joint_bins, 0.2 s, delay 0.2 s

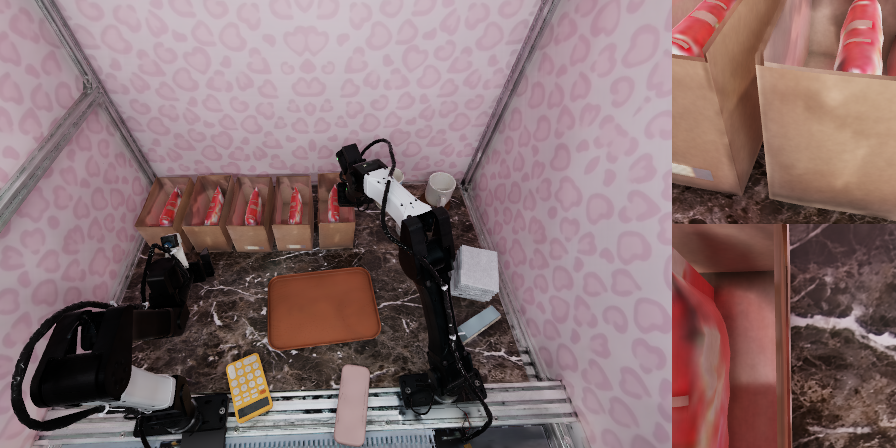R joints 19 131 119 -52 8 20, 530 -148 123, 45 1 -89, -4 -100 -4, 4. L joints 2 85 19 46 -4 -2, 380 330 112, 93 10 -36, 11 -99 1, 94. Camera -137 -26 881, 61 -7 -79, -10 -100 1

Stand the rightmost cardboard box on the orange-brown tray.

130 127 148 104 133 129 7 128 128 128 128 128 128 255
